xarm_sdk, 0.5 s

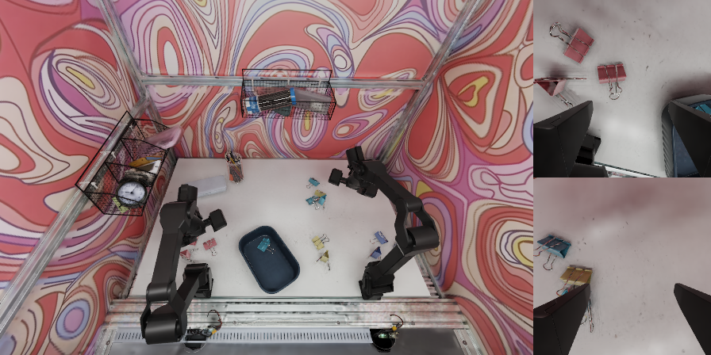R 377 -277 134, 41 -12 -91, -39 -92 -5, 77. L 146 296 145, 23 -10 -97, 41 -89 19, 70. Camera -206 81 883, 64 0 -76, 1 -100 1
right.set_servo_cartesian([377.3, -277.2, 133.9, -176.7, -24.8, -24.5])
right.set_gripper_position(764)
left.set_servo_cartesian([145.8, 296.3, 145.1, 169.0, -9.4, 26.4])
left.set_gripper_position(695)

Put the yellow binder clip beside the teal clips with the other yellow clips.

right.set_servo_cartesian([405.3, -184.5, 83.3, -177.6, -19.5, -10.3])
left.set_servo_cartesian([145.8, 296.3, 145.2, 169.0, -9.4, 26.3])
left.set_gripper_position(692)
